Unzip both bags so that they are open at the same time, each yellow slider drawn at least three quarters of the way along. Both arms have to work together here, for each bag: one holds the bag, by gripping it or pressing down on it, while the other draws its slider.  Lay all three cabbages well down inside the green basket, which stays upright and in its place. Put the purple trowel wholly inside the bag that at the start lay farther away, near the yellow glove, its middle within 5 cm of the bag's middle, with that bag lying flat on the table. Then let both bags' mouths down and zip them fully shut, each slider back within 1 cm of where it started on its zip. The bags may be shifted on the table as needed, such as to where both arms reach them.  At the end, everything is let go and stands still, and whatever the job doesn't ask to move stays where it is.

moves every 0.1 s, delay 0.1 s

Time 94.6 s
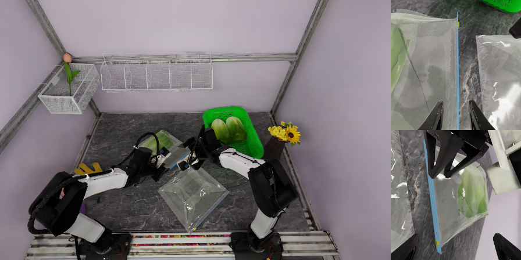C551 R483692369426560531461425553091 L461711360550572548570499429032

L499526498
L498526496
L497521494
L497516494
L497514494
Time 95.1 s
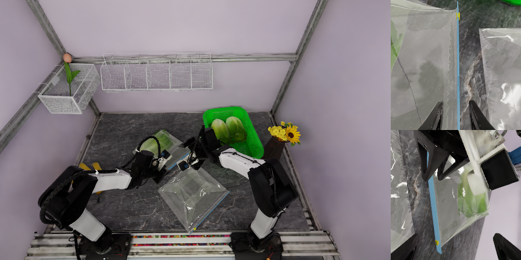C551 R483692369426560531461425553091 L462715361551570550570500429032

L497514493
L496516492497500502500
L496516491497500502500
L496515492497500502469
L497508495498500502469
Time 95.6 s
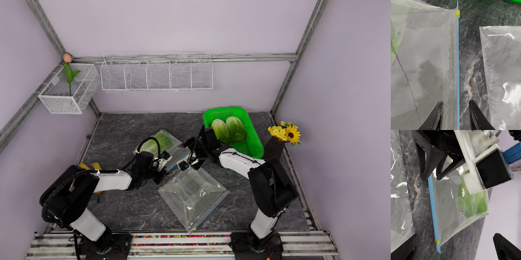C551 R483692369426560531461425553091 L461717360551571549570500429022

L499502499500500501487
hold
hold
hold
hold
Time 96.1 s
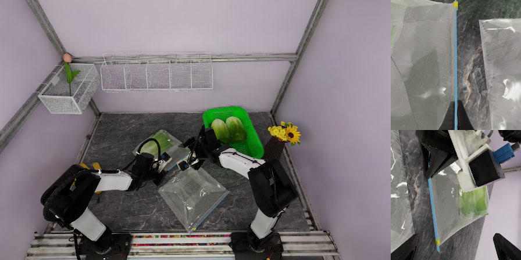C551 R483692369426560531461425553091 L461718359550572548570499428003

hold
L499494501499499500498
L498487501498500499498
L496473503496500497498
L496458506495500495498
L497457507496500494498
L494456507494500493498
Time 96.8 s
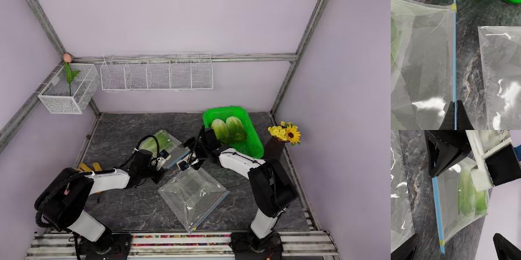C551 R483692369426560531461425553091 L460709361551571548570497429003

L492459504492501493498
L490455506491501493498
L493464503493502494498
L492464503493502494498
L490464504492503493498
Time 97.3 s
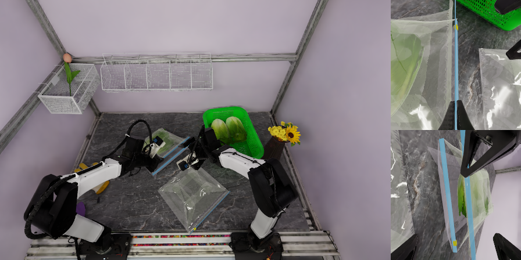C551 R483692369426560531461425553091 L457698365555571544571488431003

L486456510492503493498
L489465507495503494498
L489471505493504494498
L487476505491505494498
L482469513491504493498
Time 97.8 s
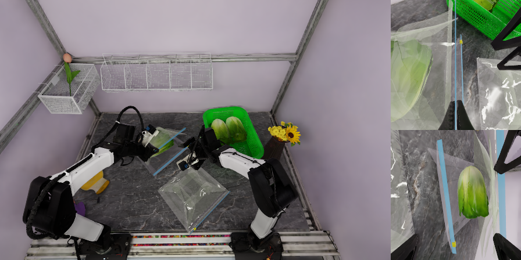C551 R483692369426560531461425553091 L451685371559570540570479432003

L487474509494503494498
L487476507493504494498
L485478508492505493498
L479472516492504492498
L483478510494503493498
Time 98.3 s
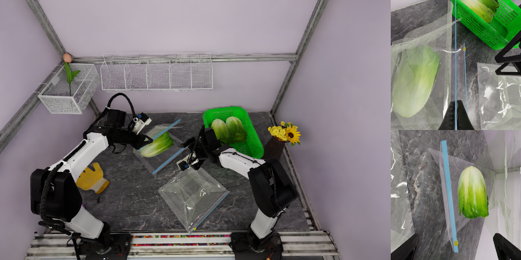C551 R483692369426560531461425553091 L443675381563569536570471434003

R491503509 L484480507493504493498
R483506519 L483482509492505492498
R477509525 L478480516492504492498
R474521528 L474482517492503492498
R473526528496500499500 L477484513491504491498
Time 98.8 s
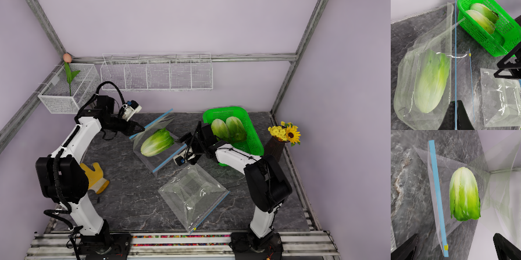C551 R478689375425558532461422550091 L435669390566567533568465436003

R476523525496501499500 L483488508491504492498
R476522525497501499500 L485492505492504492498
R477521524497501499500 L488494500492503493498
R477522523496501499500 L489495500493503493498
R486524514495501498500 L492496497494502494498
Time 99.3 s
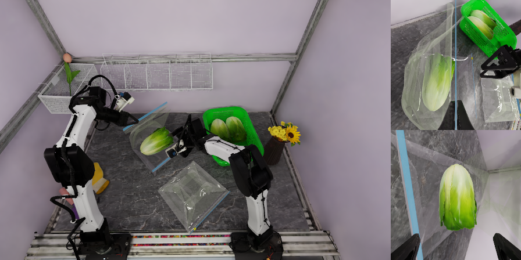C551 R466692388424556533462421548091 L428665398571565528565457437003

R489525509494501497500 L496497493495502495498
R491525507494501497500 L499498491496501496498
R489524509494501498500 L499498492496501497498
R491526507494501498500 L499498493496501497498
R493527505493501497500 L499498493496501497498
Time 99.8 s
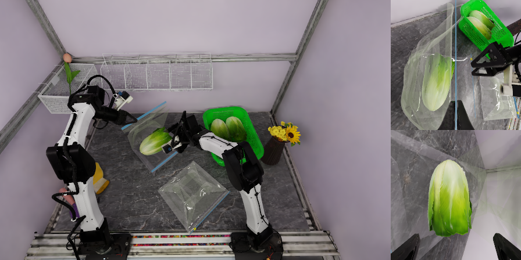C551 R462693393424556533462421548091 L427665398572564526563455437003

R493526504493501497500 L498498495497500497498
R493525504494501497500 L498499497498500498498
R494525503494501497500
R494526503494501497500
R496526501494501497500
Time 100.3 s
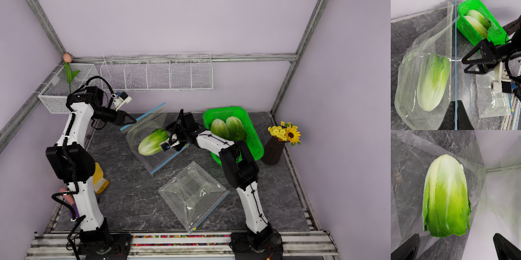C551 R460693396424557533462421548091 L426664396574563524562452438003

R498525499494501497500
R499525497494501497500 L500500501500500500520
R499524497494501498500 L500500501500500500520
R499524497494501498500 L500500501501500500515
R499524497494501498500
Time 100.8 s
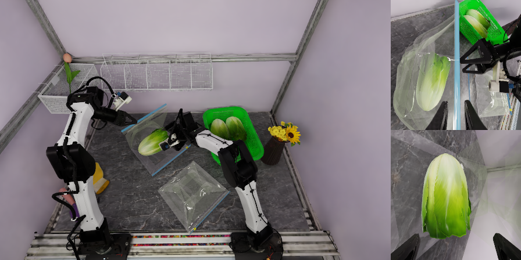C551 R459695396425557532462422549091 L426665396574563523561451438021

R499521498495501498500
R500513498497500499500
R500505499
hold
hold
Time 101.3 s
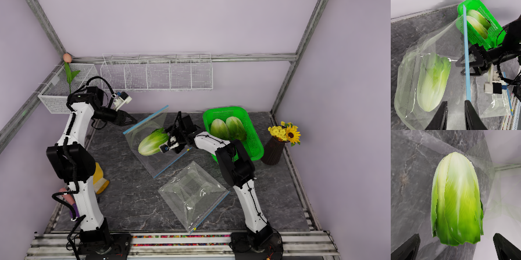C551 R459700396426560530460425553091 L426665397574563524562451438021

L500498499
L500497499
L500497499
L500497499
L500497499
L500497499
L501497499
L501497499
L500497499
L500497499
L500498499
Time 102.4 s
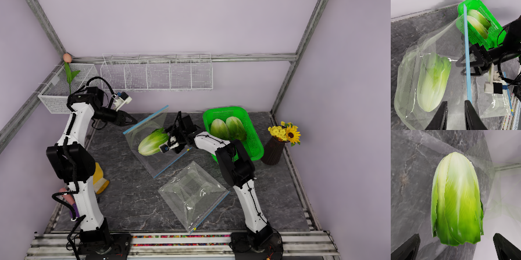C551 R459700396426560530460425553091 L426665397574563524562452438021

hold
hold
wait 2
R487505499 L491496495499495502500
R473510499 L482492490498489504500
R462514499 L475488487498485505500
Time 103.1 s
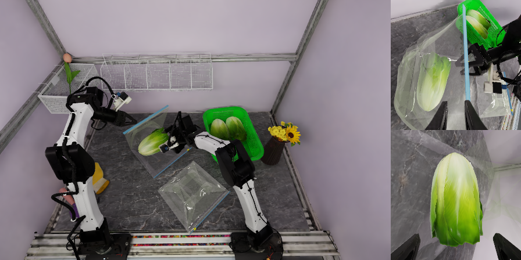C551 R457701395425559530460424552091 L425664394573563525563451440021

R457520504 L470487485499482507500
R460523509500503499500 L467491484498480508500
R471519514501504499500 L472498488497482508500
R480518518501505499500 L470505486496480508500
R484517518500504499500 L468510482496478509500
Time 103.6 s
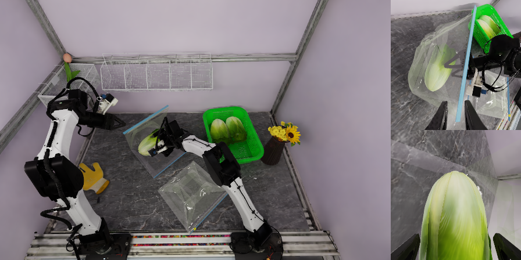C551 R442709396425559528459424551091 L415658386562568539577455454021

R489511516500504499500 L473511485496482507500
R490514514499503498500 L473510485498481509500
R491517512499503497500 L473513485499479509500
R492515510499503498500 L477516486497482508500
R496515505498503497500 L474515485498480508506
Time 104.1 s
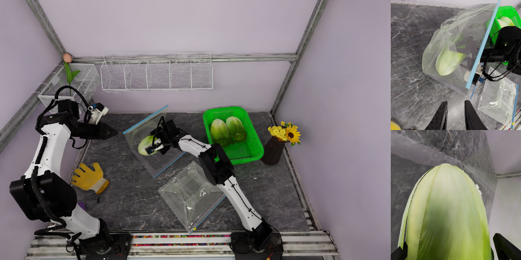C551 R437712402424558530461423550091 L408662375549574546587459473021

R499511501498502497500 L472515485499478509506
R499509500498502497500 L476516487498481508500
R500509500498502497500 L473514485498480509500
R500509500498502497500 L470514484499478510500
R500509500498502497500 L474515486498481508500
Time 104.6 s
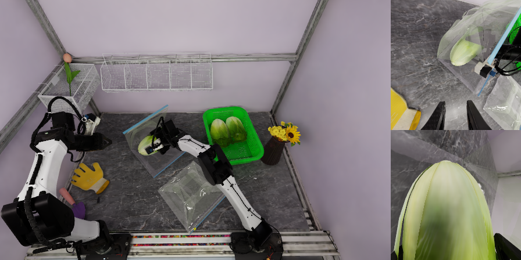C551 R437713402424558530461423551091 L401667366533578553594465492027

R500509499498502498500 L473515483497479508505
R501508499498502498500 L470514483498478509505
R501508498 L474515485498481508500
R501508498499501498460 L472515481498479509500
R501508498499500498460 L470515480498477509500
